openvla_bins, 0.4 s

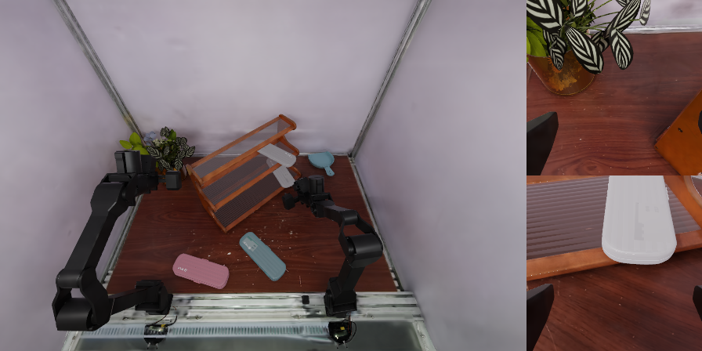R 145 72 973, -36 -19 91, 89 -36 28, 86. L -362 4 755, 1 -18 98, 100 1 -1, 86. Camera 878, -1 -63 -77

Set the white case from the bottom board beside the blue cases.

138 120 136 132 131 135 254 128 128 128 128 128 128 254
